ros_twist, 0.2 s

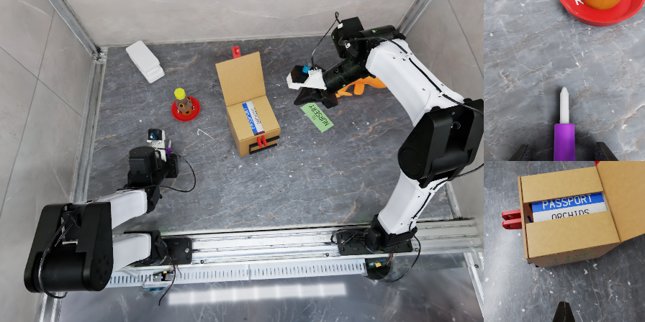R 367 -112 176, -7 67 -74, 99 11 0, 0. L 293 290 16, 71 -6 -70, -7 -100 1, 48. Camera -21 53 804, 34 0 -94, -5 -100 -2

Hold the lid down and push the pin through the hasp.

right_twist: {linear: {x: 0.000, y: 0.000, z: 0.000}, angular: {x: 0.00, y: 0.00, z: 0.00}}
right_gripper: {position: 0.000}
left_twist: {linear: {x: -0.003, y: 0.000, z: 0.000}, angular: {x: 0.00, y: 0.00, z: 0.00}}
left_gripper: {position: 0.048}
